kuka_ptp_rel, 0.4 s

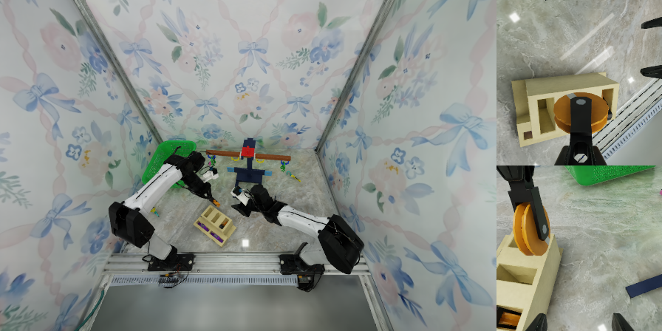R joints 45 77 39 6 -18 -10, 242 6 150, 35 78 -52, 91 -42 -3, 47. L joints -22 93 88 -83 24 10, 247 134 201, -12 -39 -91, -51 -77 39, 16. Camera -121 -56 898, 63 0 -78, 0 -100 0

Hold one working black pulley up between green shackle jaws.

R: PTP_REL {A1 0.80, A2 4.42, A3 3.05, A4 0.73, A5 -2.39, A6 -1.11}
R: GRIP(46.4)
L: PTP_REL {A1 1.10, A2 -0.23, A3 -1.52, A4 1.95, A5 1.48, A6 -5.75}
L: GRIP(1.2)
